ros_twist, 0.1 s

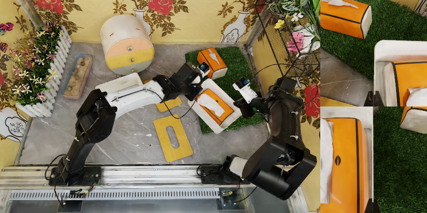R 268 -356 150, 49 36 -79, 61 -79 2, 2. L 350 -195 150, 45 -59 -67, -79 -61 1, 2. Camera -103 -20 846, 46 -2 -89, -1 -100 2

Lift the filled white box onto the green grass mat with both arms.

right_twist: {linear: {x: 0.004, y: -0.044, z: -0.057}, angular: {x: 0.03, y: -0.01, z: -0.09}}
right_gripper: {position: 0.000}
left_twist: {linear: {x: 0.021, y: -0.055, z: -0.060}, angular: {x: 0.00, y: 0.03, z: -0.13}}
left_gripper: {position: 0.000}
